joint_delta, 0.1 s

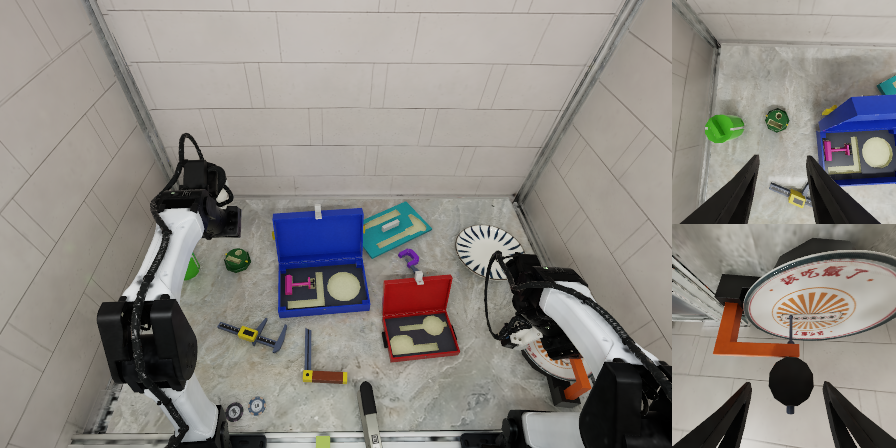R joints -4 77 53 -70 47 -89, 188 -442 147, -10 -72 -68, 99 -8 -6, 72. L joints 4 99 94 -53 1 2, 440 322 220, 53 1 -85, 2 -100 0, 49. Camera -122 66 886, 65 -1 -76, -1 -100 1

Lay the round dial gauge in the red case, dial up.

R481497485548504474499 L500500500500500500501
